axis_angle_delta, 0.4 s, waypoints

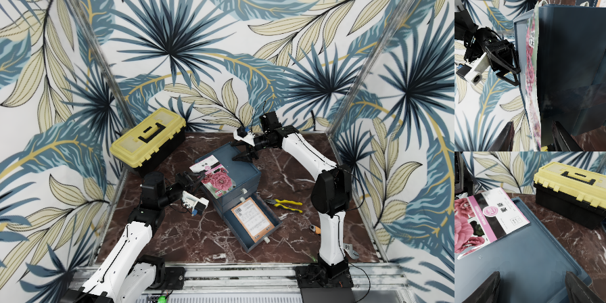R 417 18 236, -3 89 -45, 100 6 5, 71. L 283 147 239, 62 -74 -25, -16 20 -97, 38. Camera -114 62 894, 63 -2 -78, -1 -100 1

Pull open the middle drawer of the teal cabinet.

right position: 0.2 -0.2 -1.5; rotation: -0.49 0.82 -0.29 3.0; gripper: 7.1
left position: -4.3 1.7 0.7; rotation: 0.65 0.60 -0.46 3.4; gripper: 3.9
